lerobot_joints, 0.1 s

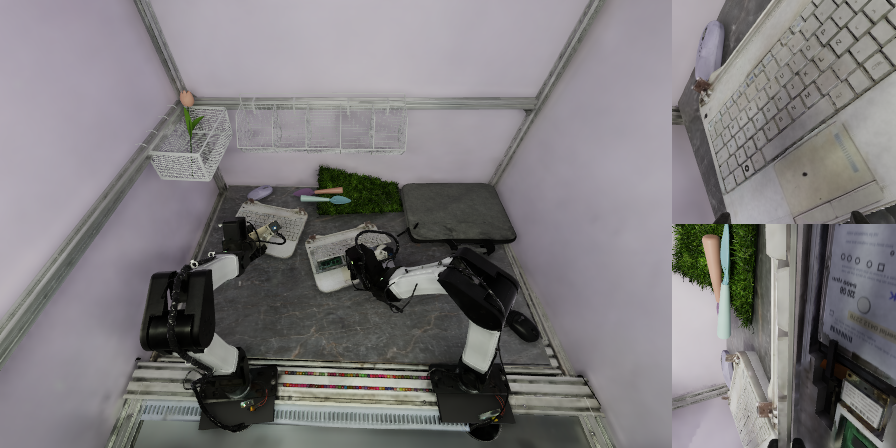R joints 51 106 49 25 28 105, 366 -8 85, 84 25 -48, -45 -15 -88, 4. L joints -3 88 42 9 1 59, 419 311 102, 78 0 -62, -53 -52 -67, 50. Camera -139 49 858, 63 -1 -78, -2 -100 0
{"right_j1.pos": 50.6, "right_j2.pos": 105.7, "right_j3.pos": 49.0, "right_j4.pos": 25.0, "right_j5.pos": 28.3, "right_j6.pos": 105.2, "right_grip.pos": 4, "left_j1.pos": -2.6, "left_j2.pos": 88.3, "left_j3.pos": 42.3, "left_j4.pos": 8.8, "left_j5.pos": 1.3, "left_j6.pos": 59.5, "left_grip.pos": 54}

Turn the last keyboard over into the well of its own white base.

{"right_j1.pos": 50.6, "right_j2.pos": 106.8, "right_j3.pos": 48.1, "right_j4.pos": 27.9, "right_j5.pos": 27.5, "right_j6.pos": 104.8, "right_grip.pos": 0, "left_j1.pos": -2.6, "left_j2.pos": 88.3, "left_j3.pos": 42.3, "left_j4.pos": 8.8, "left_j5.pos": 1.3, "left_j6.pos": 59.5, "left_grip.pos": 55}
